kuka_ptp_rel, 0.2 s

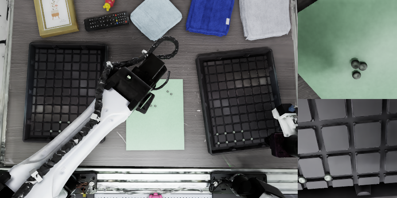R joints -23 71 46 -66 1 -25, 163 -379 78, -3 -1 -100, 3 -100 0, 7. L joints -39 117 91 -63 0 -10, 299 63 55, -1 2 -100, -47 -88 -1, 20. Camera 259 27 609, 7 -1 -100, 1 -100 1

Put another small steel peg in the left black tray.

R: PTP_REL {A1 -0.99, A2 0.60, A3 -2.27, A4 3.06, A5 0.24, A6 -1.00}
R: GRIP(0.0)
L: PTP_REL {A1 0.17, A2 0.06, A3 -1.31, A4 1.74, A5 0.07, A6 0.22}
L: GRIP(20.4)
